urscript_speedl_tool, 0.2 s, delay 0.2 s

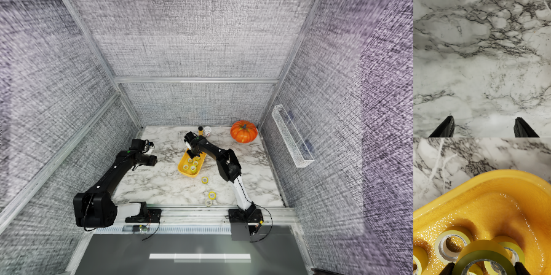R -97 807 515, -20 95 25, 76 -1 65, 48. L -364 740 419, 6 91 40, 99 0 -14, 56. Camera 878, 0 76 65, 100 0 0

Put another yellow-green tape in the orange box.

speedl(in_tool([0.009, 0.019, 0.081, -0.01, -0.01, 0.01]), a=5) # right
rq_move(163) # right
speedl(in_tool([0.000, 0.000, 0.000, 0.00, 0.00, 0.00]), a=5) # left
rq_move(103) # left
